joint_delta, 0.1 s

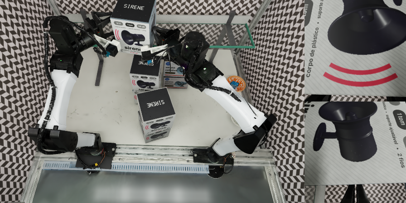R joints 45 84 93 -5 3 -94, 340 22 489, 75 66 6, -8 0 100, 0. L joints -2 74 87 -11 46 90, 359 174 489, 67 -75 3, 4 0 -100, 77. Camera -172 3 919, 46 3 -89, 6 -100 0

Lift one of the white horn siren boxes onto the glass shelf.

R497649618556376495500 L549569542549639504499
